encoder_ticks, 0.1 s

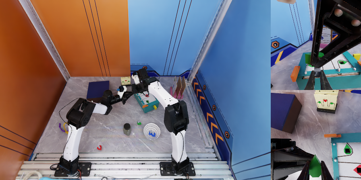R joints 24 119 108 -44 -13 7, 476 -53 169, 44 42 -79, 42 -88 -24, 19. L joints -25 131 72 62 41 3, 472 -31 136, 42 -91 2, -90 -42 -9, 9. Camera -134 -58 879, 65 0 -76, 0 -100 0
2325,3401,3280,1547,1905,2123,19,1767,3544,2863,2759,2511,2086,9

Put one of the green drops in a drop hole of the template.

2327,3400,3279,1552,1901,2127,10,1767,3543,2860,2756,2511,2083,38
